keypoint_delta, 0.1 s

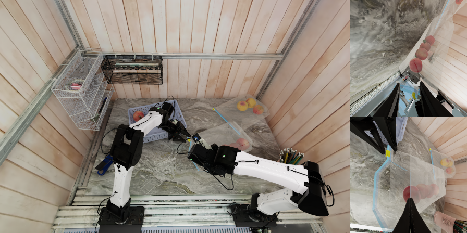R 164 687 351, 10 71 69, 79 -48 38, 1. L 68 748 461, 79 56 -23, 61 -72 34, 38. Camera 882, 1 77 63, 100 -1 0

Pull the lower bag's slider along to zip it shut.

R500500500504498502497502498 L502487498503497504498506507
